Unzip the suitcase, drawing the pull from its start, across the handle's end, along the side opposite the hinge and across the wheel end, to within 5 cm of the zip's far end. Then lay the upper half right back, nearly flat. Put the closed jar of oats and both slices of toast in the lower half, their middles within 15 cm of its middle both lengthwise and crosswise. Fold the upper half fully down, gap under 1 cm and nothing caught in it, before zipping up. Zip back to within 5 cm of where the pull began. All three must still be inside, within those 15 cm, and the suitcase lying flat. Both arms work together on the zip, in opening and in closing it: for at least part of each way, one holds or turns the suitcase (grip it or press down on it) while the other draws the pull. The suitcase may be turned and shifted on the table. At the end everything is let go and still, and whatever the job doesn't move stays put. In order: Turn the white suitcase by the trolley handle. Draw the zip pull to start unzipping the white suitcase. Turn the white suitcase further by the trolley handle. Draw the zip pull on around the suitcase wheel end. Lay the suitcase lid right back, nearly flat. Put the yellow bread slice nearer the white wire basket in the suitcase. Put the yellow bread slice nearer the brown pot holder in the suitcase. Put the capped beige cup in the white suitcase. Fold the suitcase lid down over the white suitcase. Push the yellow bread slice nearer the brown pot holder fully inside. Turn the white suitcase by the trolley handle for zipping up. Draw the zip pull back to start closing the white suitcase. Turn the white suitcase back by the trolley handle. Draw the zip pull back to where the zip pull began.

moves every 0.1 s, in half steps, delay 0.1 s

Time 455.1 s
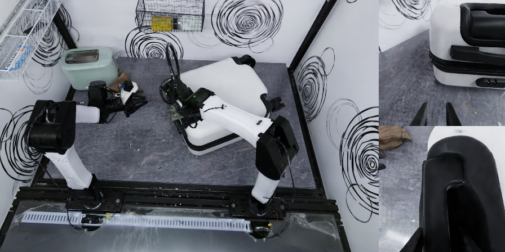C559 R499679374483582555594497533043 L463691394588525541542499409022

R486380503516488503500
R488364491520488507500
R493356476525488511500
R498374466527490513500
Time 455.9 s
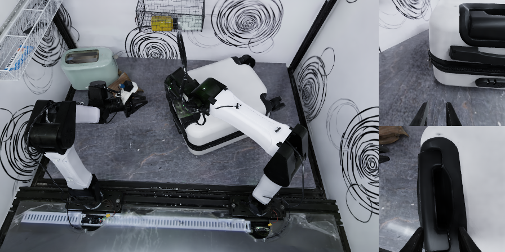C559 R506665365487584552595496530044 L463691393588525541542499409022

R475424487527484519500
R471420487529484519500
R469416489529484521500
R469414487529484521500
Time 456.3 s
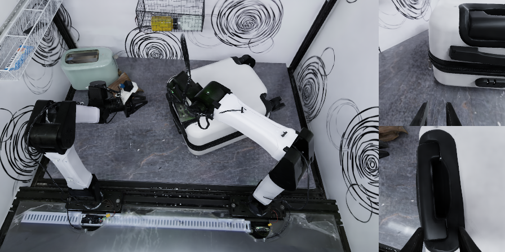C559 R508664362487584552595496530044 L463691393588525541542499409022

R471416489529484521500
R470420495529484519500
R468422500529484519500
R466424504529484517500
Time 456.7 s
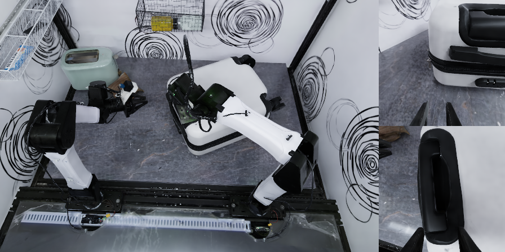C559 R509663360487584553596497529044 L463691393588525541542499409022

R466424504527484517500
R464424504527482519500
R464424504527482519500
R466428508527484519500
